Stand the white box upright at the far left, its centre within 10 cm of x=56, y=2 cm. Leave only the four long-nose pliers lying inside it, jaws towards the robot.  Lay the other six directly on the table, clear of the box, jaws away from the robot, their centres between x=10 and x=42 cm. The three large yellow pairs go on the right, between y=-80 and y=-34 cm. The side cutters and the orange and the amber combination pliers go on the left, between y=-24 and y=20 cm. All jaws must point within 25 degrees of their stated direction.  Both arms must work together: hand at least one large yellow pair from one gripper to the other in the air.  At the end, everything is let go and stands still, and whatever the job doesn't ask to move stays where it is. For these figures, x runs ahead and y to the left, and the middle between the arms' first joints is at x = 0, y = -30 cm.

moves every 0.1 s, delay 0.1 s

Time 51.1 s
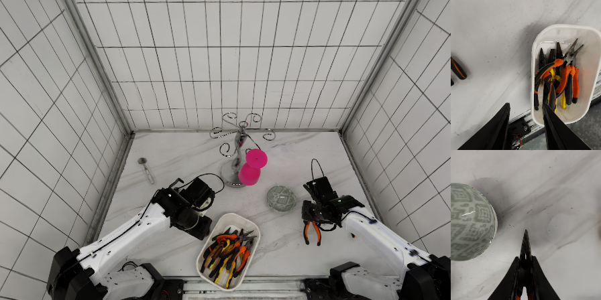C549 R577702347504592539599502483017 L477688324522597508587485452047

R505511522510490501490 L515502484500499503500
R506517520509493501490 L517502482500501503500
R502516517508495501490 L515501486500500502500
R497510517509495501490 L513501492501499502500
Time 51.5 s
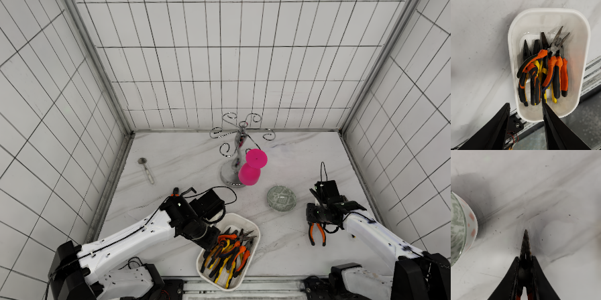C549 R581709349503591541599501489017 L483688316522597506584484448047

R495505517509496502490 L512500495
R496502516508497502490 L511499498502499501500
R497501514508498502490 L510498500
R498501512507498501490 L510497502
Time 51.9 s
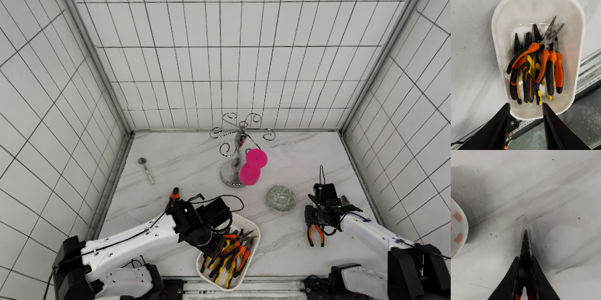C549 R581714351502590543600502492017 L486689312520598504583485447047

R498502511506499501490 L511497501503499500500
R498502511506499501490 L511497502
R498502510506499501490 L511496502503500500500
R497499510506499502490 L510495505503499500500
